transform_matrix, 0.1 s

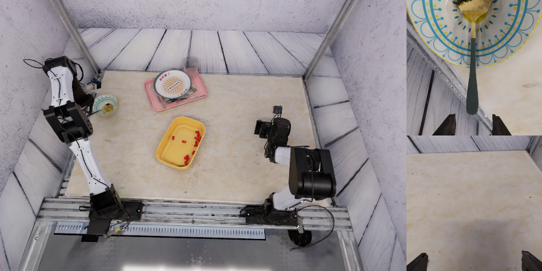R 389 -326 87, 86 -9 -49, -9 -100 2, 86. L 410 496 115, -9 4 -100, -46 -89 0, 33. Camera -165 -37 951, 48 1 -87, 3 -100 1
right matrix: 0.494 -0.092 0.865 0.389 -0.030 -0.996 -0.088 -0.326 0.869 0.018 -0.495 0.087; gripper: 0.086
left matrix: 0.886 -0.455 -0.085 0.410 -0.453 -0.890 0.043 0.496 -0.096 0.000 -0.995 0.115; gripper: 0.033

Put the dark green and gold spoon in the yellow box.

right matrix: 0.494 -0.092 0.865 0.389 -0.030 -0.996 -0.088 -0.326 0.869 0.018 -0.494 0.087
left matrix: 0.887 -0.456 -0.069 0.413 -0.454 -0.890 0.047 0.498 -0.083 -0.010 -0.997 0.111; gripper: 0.032
